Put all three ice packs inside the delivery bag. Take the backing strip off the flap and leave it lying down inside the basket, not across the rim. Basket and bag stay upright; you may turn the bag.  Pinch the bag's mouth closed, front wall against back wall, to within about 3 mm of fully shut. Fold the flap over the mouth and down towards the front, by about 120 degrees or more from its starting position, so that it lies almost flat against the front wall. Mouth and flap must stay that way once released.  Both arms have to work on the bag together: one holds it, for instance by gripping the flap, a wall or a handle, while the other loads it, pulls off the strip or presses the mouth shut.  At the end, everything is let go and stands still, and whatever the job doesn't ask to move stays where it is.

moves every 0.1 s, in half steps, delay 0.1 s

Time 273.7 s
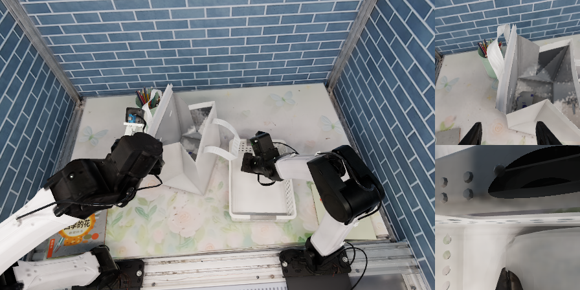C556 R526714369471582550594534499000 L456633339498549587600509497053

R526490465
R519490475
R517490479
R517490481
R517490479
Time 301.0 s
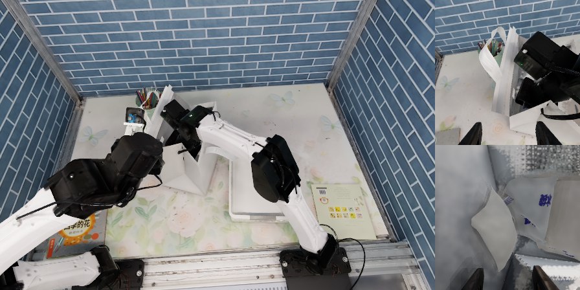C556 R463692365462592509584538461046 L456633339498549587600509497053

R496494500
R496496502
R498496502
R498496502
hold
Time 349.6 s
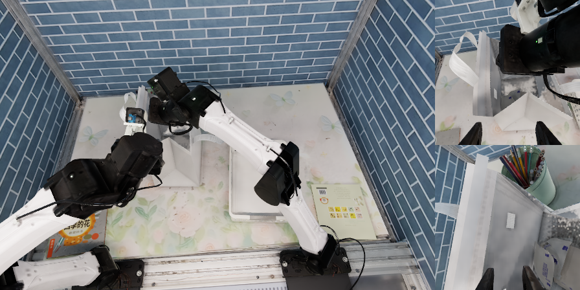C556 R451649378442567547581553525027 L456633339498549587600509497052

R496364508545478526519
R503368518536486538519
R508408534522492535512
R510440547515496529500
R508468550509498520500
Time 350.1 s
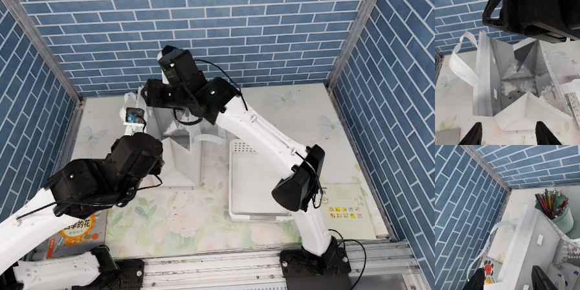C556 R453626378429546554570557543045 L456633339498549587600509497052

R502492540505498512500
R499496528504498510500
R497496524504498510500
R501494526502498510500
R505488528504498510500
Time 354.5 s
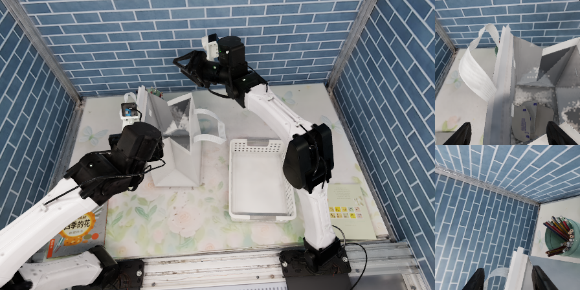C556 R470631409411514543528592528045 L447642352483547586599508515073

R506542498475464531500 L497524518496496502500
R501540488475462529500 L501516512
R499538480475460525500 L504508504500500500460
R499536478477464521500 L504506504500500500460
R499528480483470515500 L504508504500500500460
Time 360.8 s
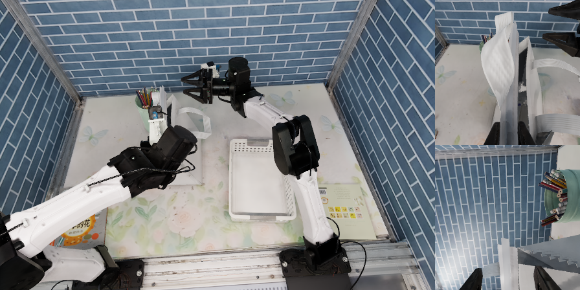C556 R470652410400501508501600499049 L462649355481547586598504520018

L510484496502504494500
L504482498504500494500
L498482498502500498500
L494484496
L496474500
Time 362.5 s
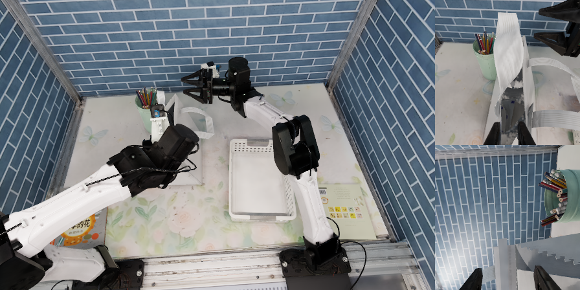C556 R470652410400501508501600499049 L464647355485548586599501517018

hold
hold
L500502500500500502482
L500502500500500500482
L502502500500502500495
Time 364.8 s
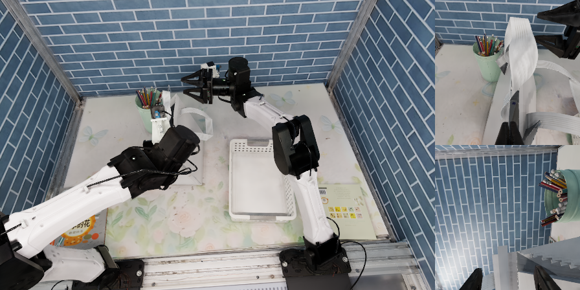C556 R470652410400501508501600499049 L465646355484546587598500517003

L514508503
L512506501
L510506500
L510506500
L510506500
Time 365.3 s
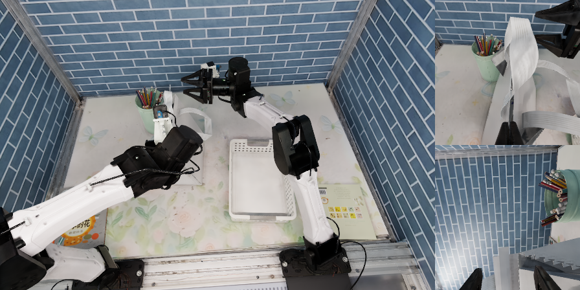C556 R470652410400501508501600499049 L466647355484546587598501518003

L508506500
L504508500
L502508500
L502508500
L502508500
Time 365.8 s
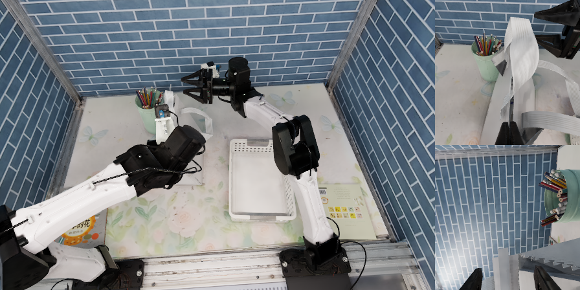C556 R470652410400501508501600499049 L466647355483546587598501518002

L502508500
L502508500
L500506500498502502514
L498504500496502502513
L500498500498502502509
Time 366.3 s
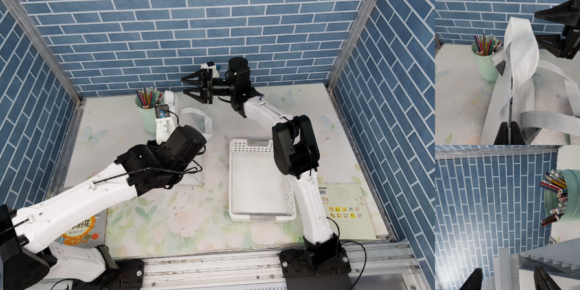C556 R470652410400501508501600499049 L467647355483547587598501518009

L496484500
L492478500
L490476502
L490476502
L490476502
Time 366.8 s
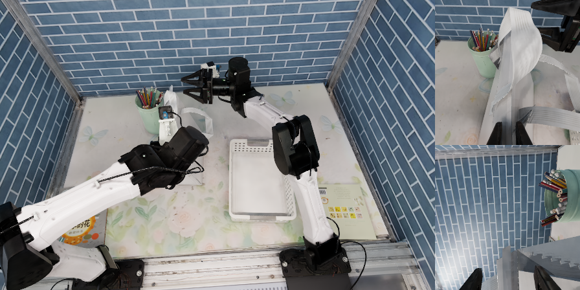C556 R470652410400501508501600499049 L468649355484549586599502517014

L490476502
L490476502
L490478502
L490480500
L490484500
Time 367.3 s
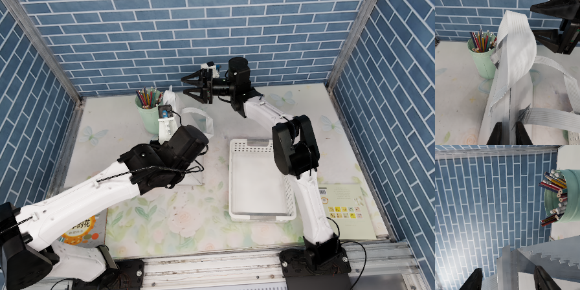C556 R470652410400501508501600499049 L468648355485549586599501517014

L492486500
L492488500
L494490500
L496494500
hold
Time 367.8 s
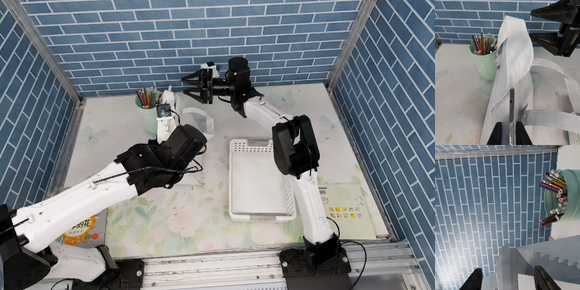C556 R470652410400501508501600499049 L467646354484547587599502517014

hold
L500502500500500498486
L500502500500500498486
hold
hold
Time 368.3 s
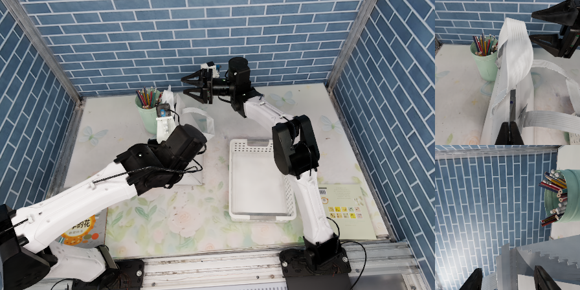C556 R470652410400501508501600499049 L467646355484547587598502517002

hold
hold
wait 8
L504500502500500498532
L504498504502502496532
L502506504500502498522
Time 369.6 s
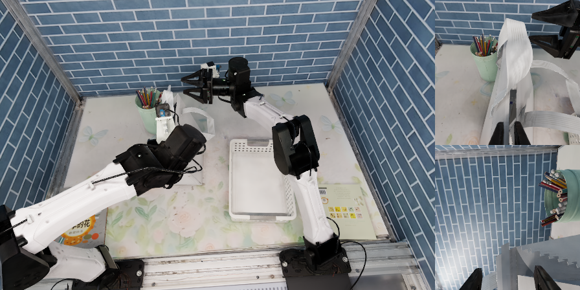C556 R470652410400501508501600499049 L467646355484546587598501517022

L500514502
L498522500
L498524498496500504500
L496522498496500506500
L498514498
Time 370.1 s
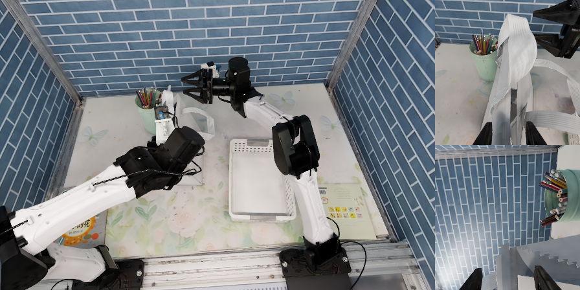C556 R470652410400501508501600499049 L467647355485546587598499518033

L498512500
L500510500498500502467
L500508500498500502467
L500508500498500502487
L502514500494502504500
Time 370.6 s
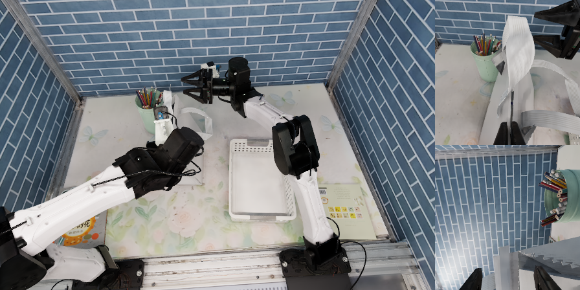C556 R470652410400501508501600499049 L466647355484545588598499518005

L504514500494502504500
L504514500494502504500
L504514500496502504497
L504514500496502504497
L504514500496502504497
L504514500
L506514500
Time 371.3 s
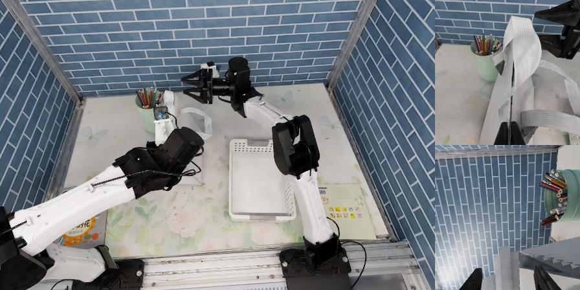C556 R470652410400501508501600499049 L466647355484545588598499518004

L508516500496500502497
L508518500
L510520498496502504497
L510520498
L510520498
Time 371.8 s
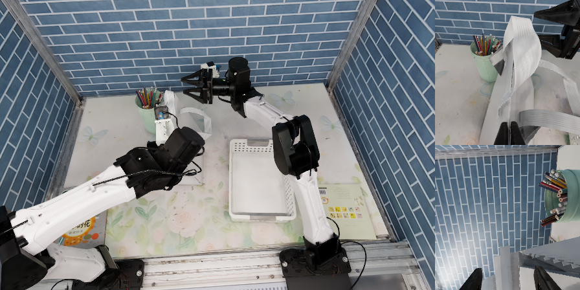C556 R470652410400501508501600499049 L466647355484545588598500518004

L510520498
L510520498
L510520498
L510520498
L510520498
L508520498
L508520498
L508520498
L508520498
L508520498
L508520498
L508520498
L508518498
L508518498
L508518498
L508518498
L508518498
L508520498
L508520498
L508518498
L508518498
L508518498
L508518498
L508518498
L508518498
L508520498
L508518498
L508518498
L508520498
L508520498
L508518498
L508518498
L508518498
L508520498
L508520498
L508518498
L508518498
L508518498
L508520498
L508518498
L508518498
L508518498
L508520498
L508518498
L508520498
L508518498
L506512498
L502502498
L502504498
L502504498
L504504498496502500525
L502504498496502500525
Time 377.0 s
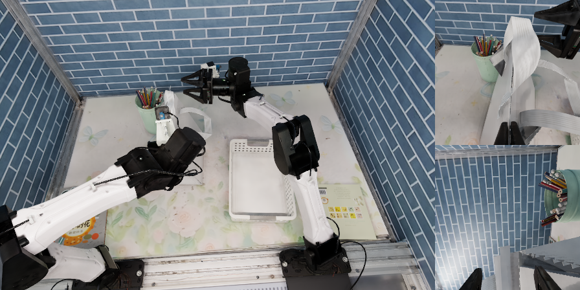C556 R470652410400501508501600499049 L467648355484545588598501518007

L502502498496502500518
L496488500
L494480502506496498500
L496478502506496496500
L496474502506496496500
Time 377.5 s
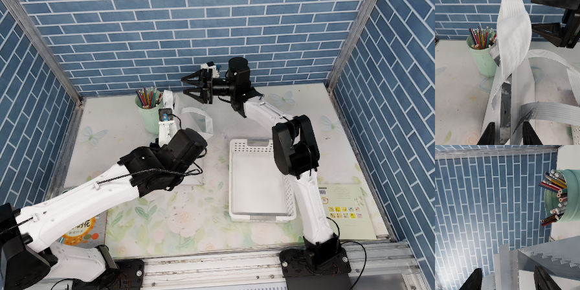C556 R470652410400501508501600499049 L468650354485549586599503516027

L496472502506496498500
L494478502
L494486500
L494492500
L494492500
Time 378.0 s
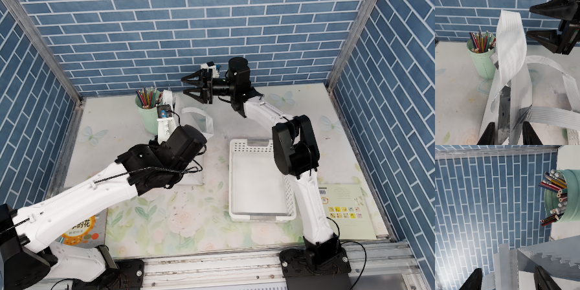C556 R470652410400501508501600499049 L468648354486549586599501516027

L494492502
L494492502
L496494500
L496494500
L498496500
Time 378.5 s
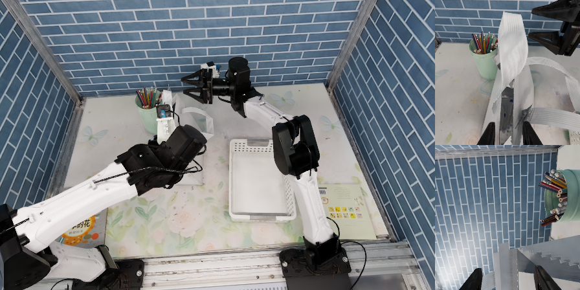C556 R470652410400501508501600499049 L467647355484548586598501517027

hold
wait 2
L500502504500502500500
L496504508500504504500
L490510508
L482516507498500506500
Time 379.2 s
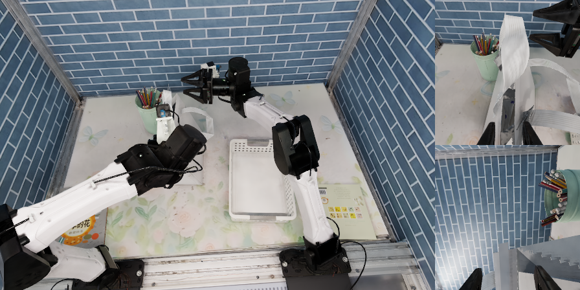C556 R470652410400501508501600499049 L467647355483547587598502518027

R506496508510512492495 L486518503
R509492514521524485495 L492518502
R513480515529534479494 L496516500498504504473
R520456511535538476494 L496516500498504504473
R520420505539540472494 L496516500498502504490
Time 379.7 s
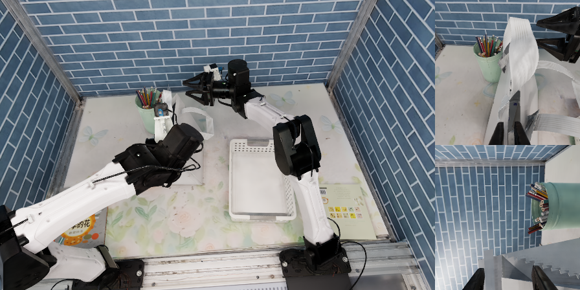C556 R472656412402508518509600503044 L465647356482546587598503518008

R516404499540540468494 L498514500
R505404486532538467494 L496512502496506498500
R499412480524536467494 L494510502494508492500
R489424471513530473494 L480506503495508484497
R488428465505526476495 L472504503495508478498
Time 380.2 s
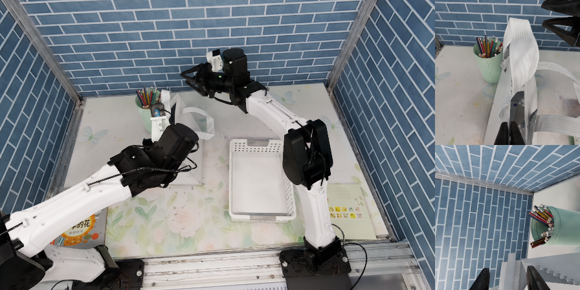C556 R471643411411520540529594517035 L463646356485546587598500517004

R488434457501522478500 L466506500495508470498
R488434453499520480500 L466506500496508464498
R490436447497518482500 L470508501496508458498
R491436443497518482500 L474510501496508456498
R495444438495516482500 L480512501498508452498
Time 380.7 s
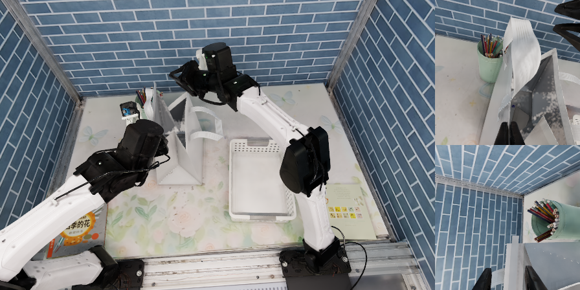C556 R465637403419533548543590511032 L452644356494547588596480517004

R497452434493516480500 L484512501498508450498
R499462430491516480500 L488514501498508450498
R503468432491514480500 L494514502498508454498
R508472448493512486500 L506514502498508464498
R510478458493510488500 L508518502497506472498
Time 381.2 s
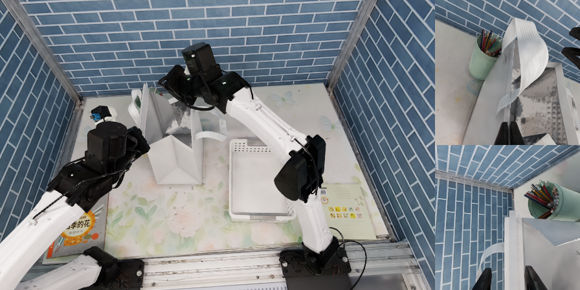C556 R459634391426546549555583504032 L444644355507545589587453517004

R511482469492510490500 L508522500495504478498
R505484470494508492500 L500526498495502482498
R505490480496508494500 L500526498495500486498
R499506482494504494500 L502524500492502492498
R497508486494504494500 L506524500492502496498
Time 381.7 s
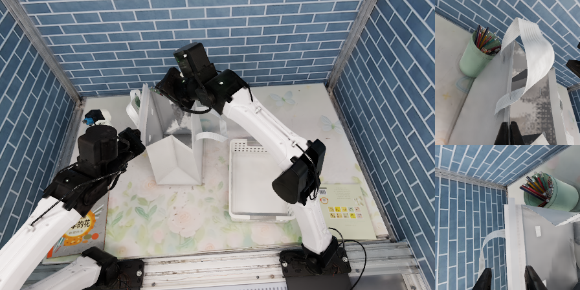C556 R459632385430552550560580501032 L443644355513542590580442515004

R496506490496502496500 L506524500492502498498
R492508492 L506524500492502498498
R490514490496502496500 L506524500492502498498
R490516492496502496500 L504524500492502500498
R494516494496502496500 L502522498492502502498
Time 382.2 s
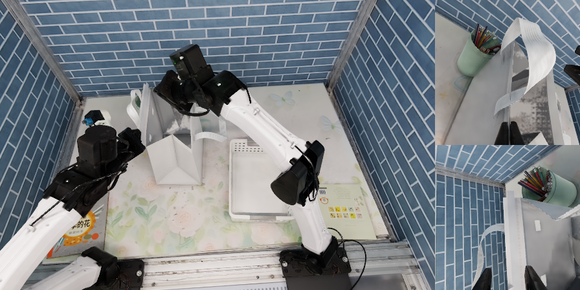C556 R458633383431553549561579500032 L444644355514541590579440515004

R498514500496502496500 L502518496492500502498
R500512502 L500518496494500502498
R500510502 L500516496494500502498
R500506502 L500514496494500502498
L500514496494500504498
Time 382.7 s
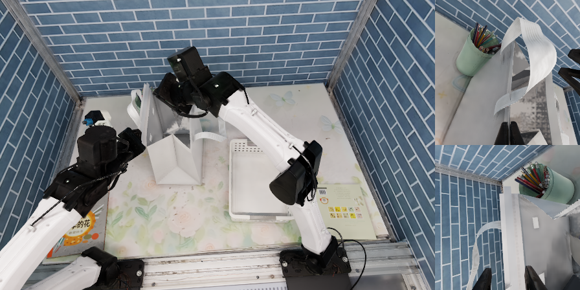C556 R457635382432556548563578499032 L444644356515541590578440515004

L500514496494500504498
L500514496494500504498
L500514496494500504498
L498512498
L498510498
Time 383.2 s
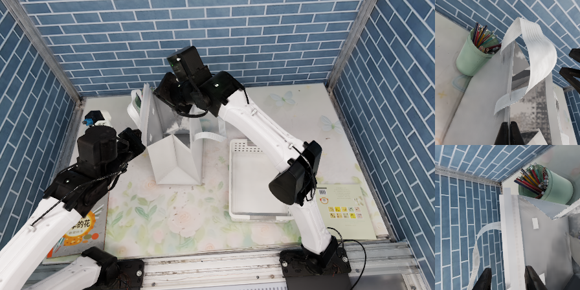C556 R457635382433556549563578498032 L444644355515541590578440515004

L498510498
L498512498
L498510498
L496512496494502504498
L494512494494504504498
L488510495494502504498
L482508495496500504498
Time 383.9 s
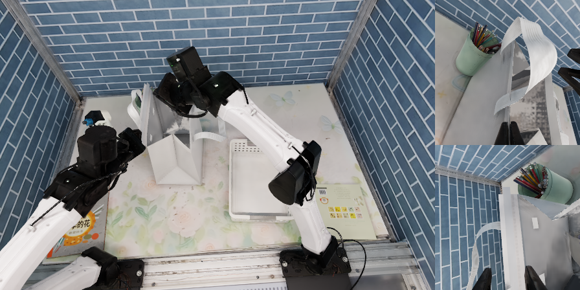C556 R457635382433556548563578498032 L444645355515542590578439515003

L484506495
L486506495
L488506495
L490506496
L490506496
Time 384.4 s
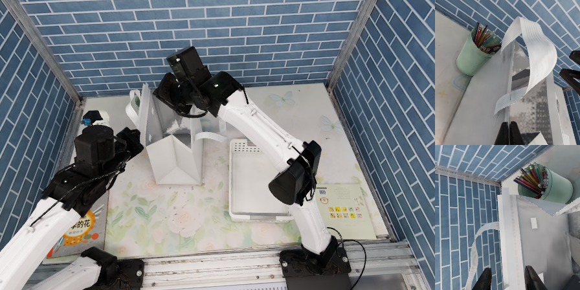C556 R457635382433556548563578498032 L443645356515542590578439515003

L490508496
L490508496
L490506496
L490506496
R489510485490486504500 L486506495
R479522471482472507500 L482506495
R477550473476472501500 L484506495
R479576477474476491500 L486506495
R490566490482486489500 L488506495
R496564492487492485500 L488506495
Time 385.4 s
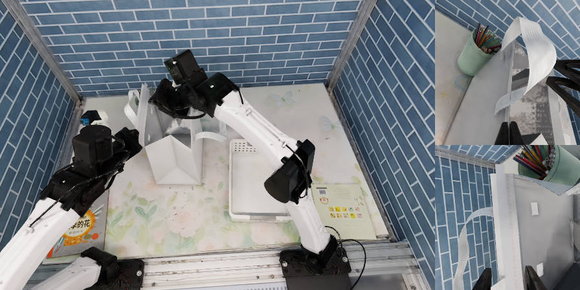C556 R453641379428560535563578497032 L442644356515542589578439515003

R503554488491498486500 L490506496
R501552488491498484500 L490506496
R500550492493500486500 L490506496
R498552492493500486500 L490506496
R496544492495498488500 L490506496
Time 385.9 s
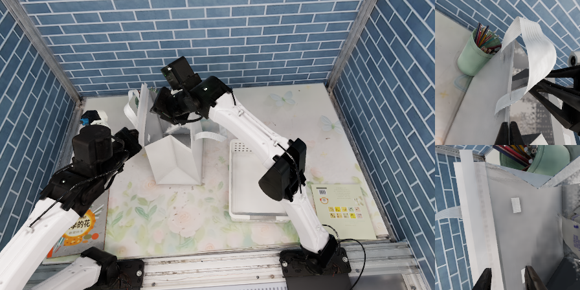C556 R452650378432566531568573493032 L442644356515542589578439515003

R498538492496498490500 L490506496
R498538494494498490500 L490506496
R498536496496498490500 L490506496
R498536496496498490500 L490506496
R498534496496498490500 L490506496
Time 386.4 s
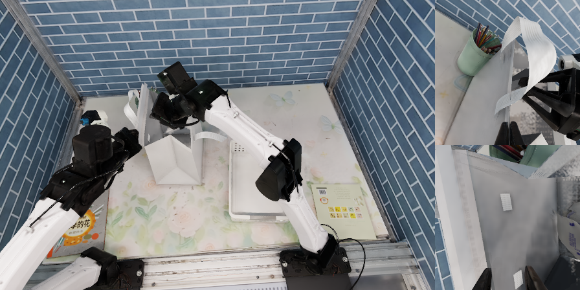C556 R451655377434570529571570492032 L442644356515542589578439515003

R498522496498498494500 L490506496
R500514496 L490506496
R502508496 L490506496
R502508498 L490506496
R502508498 L490506496
R502508498 L490506496
R502506498 L490506496
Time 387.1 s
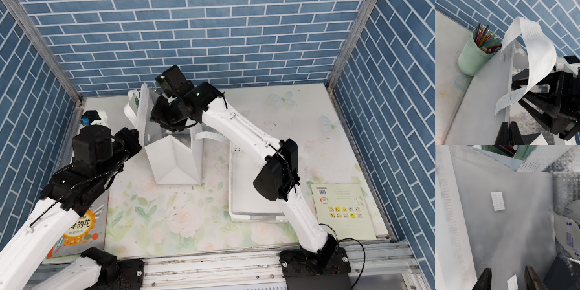C556 R450658376436572528573568491032 L442645356515542589578439515003

L490506496
L490506496
L490506496
L490506496
L490506496
